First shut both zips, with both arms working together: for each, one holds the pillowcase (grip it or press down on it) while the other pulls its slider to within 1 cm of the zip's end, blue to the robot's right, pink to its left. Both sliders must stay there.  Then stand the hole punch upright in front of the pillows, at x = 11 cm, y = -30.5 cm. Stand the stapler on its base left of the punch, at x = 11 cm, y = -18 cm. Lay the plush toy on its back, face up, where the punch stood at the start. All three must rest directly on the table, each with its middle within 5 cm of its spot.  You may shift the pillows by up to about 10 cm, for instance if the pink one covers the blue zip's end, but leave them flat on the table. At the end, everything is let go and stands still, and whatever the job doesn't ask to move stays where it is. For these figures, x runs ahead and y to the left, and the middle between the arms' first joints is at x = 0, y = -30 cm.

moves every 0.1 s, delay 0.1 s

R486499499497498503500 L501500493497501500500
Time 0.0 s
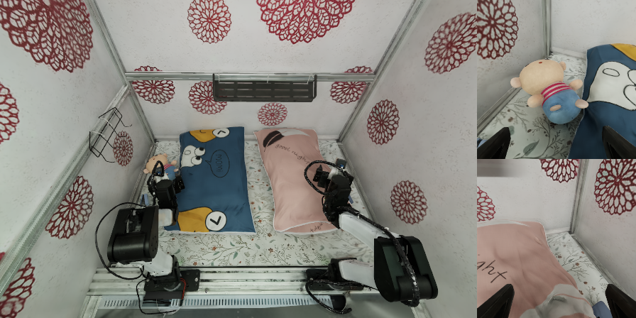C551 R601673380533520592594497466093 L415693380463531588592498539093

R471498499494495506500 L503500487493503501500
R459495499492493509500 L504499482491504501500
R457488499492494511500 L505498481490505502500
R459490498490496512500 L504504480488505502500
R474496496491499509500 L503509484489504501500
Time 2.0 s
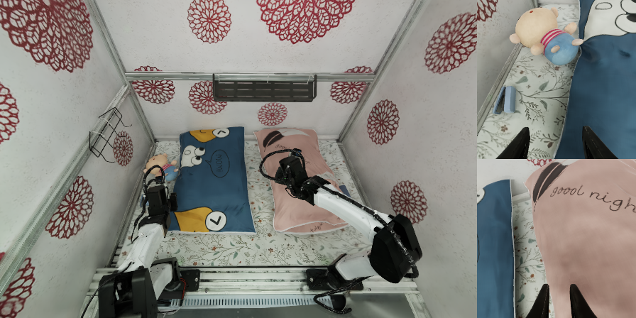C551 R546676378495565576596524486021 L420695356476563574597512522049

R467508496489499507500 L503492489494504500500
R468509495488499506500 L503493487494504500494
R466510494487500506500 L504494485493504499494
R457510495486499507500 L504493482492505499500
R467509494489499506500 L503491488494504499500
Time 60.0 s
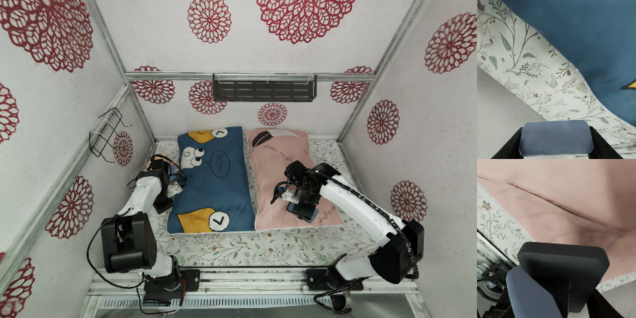C551 R560682332510599504546492588052 L415696347470595509564527429060

R466513477496487498500 L518495493512494497500
R466516478495487498500 L517495494512495496500
R465515479496487498500 L517495494513495496500
R464514480497487499500 L517495495513495496500
R462515482498487499500 L517495495513496495500
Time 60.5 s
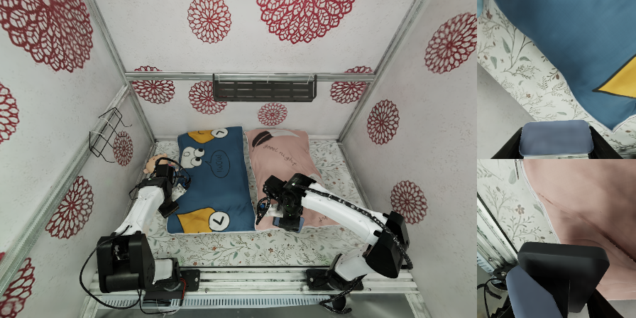C551 R545688321515599499524498597052 L422694343472594519569533436060

R460514483499487500500 L517495495512496495500
R458513484500486500500 L516495495512496495500
R458515483500486500500 L517496495512496495500
R460517483499486500500 L517497495512496495500
R462520483499487500500 L517497496512496494500
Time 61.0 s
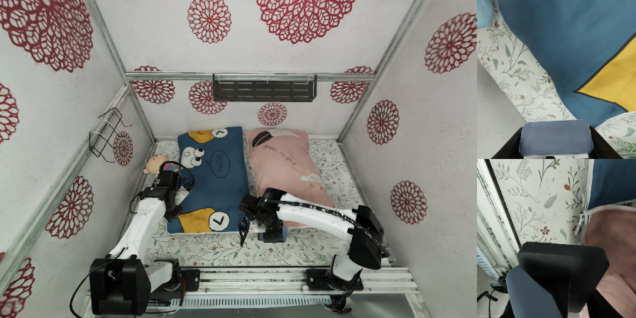C551 R532695314520598499505500600052 L428693340476593528573536442060

R473513490500491501500 L511498499510497496500
R474514490500491501500 L511498500510497495500
R473517489500490501500 L513499500511497495500
R469522487499488500500 L516499499512497494500
R470530486499487499500 L519499498514497493500
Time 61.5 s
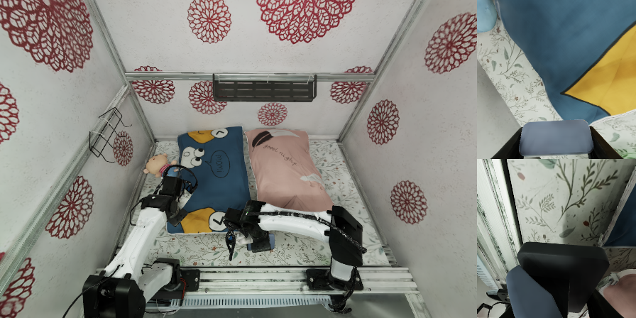C551 R522703309522597500492502600052 L433692337479591535576537447060

R474530489499489500500 L519499499514497492500
R482521493500492501500 L515499501512497493500
R488518497500495502500 L514499502511496493500
R492517498501497503500 L513499503511496493500
R495519499500498502500 L514500502511497493500
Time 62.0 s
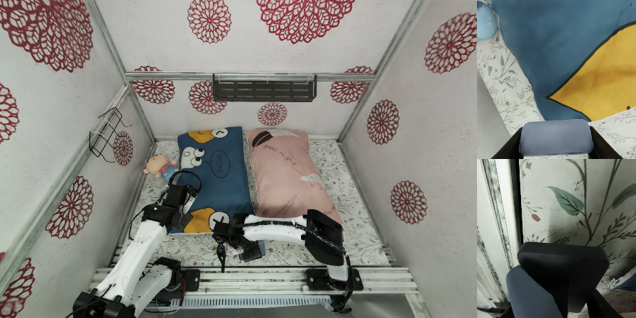C551 R514713305524597501483503598052 L439692334485589543579537451060

R499518497 L510499503510497495500
R501517497 L509499505510497495500
R501514497 L508499505510497496500
R502513496 L507499505510497496500
R503512496 L506498505510497497500
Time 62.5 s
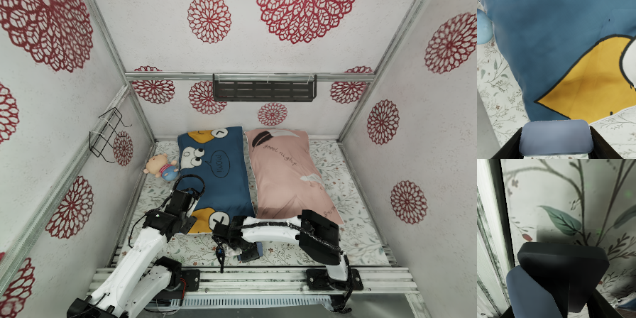C551 R513719306522598502482502598052 L444693333490587548582534454060

R503512496 L505498506510497497500
R503512496 L505498506510497497500
R503512496 L505498506509497497500
R504510496 L503497507508497498500
R504507495 L501497507508497499500
